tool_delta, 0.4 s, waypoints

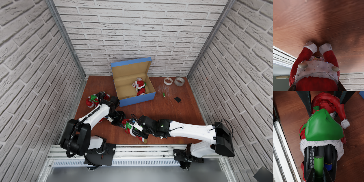R 45 759 249, -47 84 25, 37 -6 93, 13. L -57 795 303, 55 82 -17, 31 -1 95, 47. Camera 886, 3 79 61, 100 -4 0

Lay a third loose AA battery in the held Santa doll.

R508507515495503502496 L500500500500500500497
